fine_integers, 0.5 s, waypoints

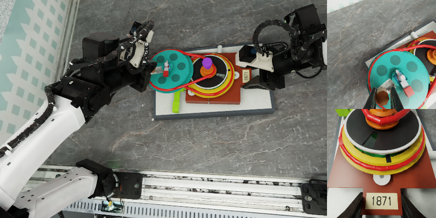R 312 -83 51, 0 73 -69, 100 -1 -1, 50. L 311 177 148, 63 -34 -70, -50 -87 -2, 16. Camera -1 3 712, 31 21 -93, 7 -98 -20
31162,-8308,5080,-17523,-17253,-7491,4982,31109,17708,14783,26436,-7197,11222,1598

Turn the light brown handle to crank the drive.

31161,-8308,5080,-17495,-17251,-7493,916,36565,13695,15987,25738,-7565,11515,0
